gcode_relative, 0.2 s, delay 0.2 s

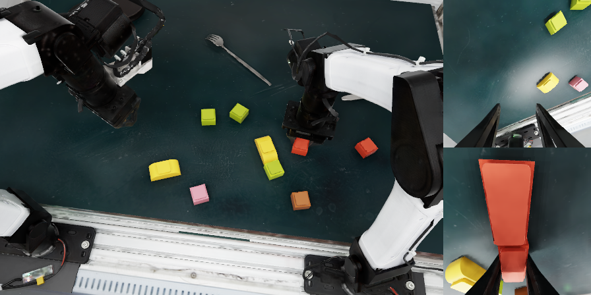R 279 -193 17, -3 -2 -100, -15 -99 2, 31. L 230 175 134, 16 -9 -98, -49 -87 0, 54. Camera -106 -56 700, 45 5 -89, 12 -99 1

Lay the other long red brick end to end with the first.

T1 G91 G1 X1.8 Y-0.2 Z-2.2 A0.0 B-0.1 C0.0 S0.0
T2 G91 G1 X0.0 Y0.0 Z0.0 A0.0 B0.0 C0.0 S53.6
